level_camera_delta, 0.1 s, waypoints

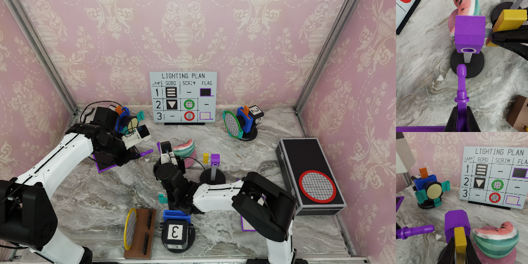R -109 709 480, -27 20 94, 96 1 28, 12. L -213 717 477, 45 85 28, 48 3 -87, 10. Camera 879, 1 77 63, 100 -1 0

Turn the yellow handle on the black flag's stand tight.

R493508497499497499498 L500501500500500500490
